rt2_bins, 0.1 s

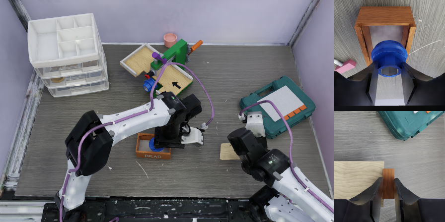R 190 -303 122, 71 -35 -62, -11 -91 39, 17. L 227 23 83, 0 2 -100, -100 8 1, 33. Camera -153 4 980, 49 -1 -87, -1 -100 0

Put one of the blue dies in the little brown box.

0 128 128 128 128 128 128 253 128 127 124 128 128 128 195
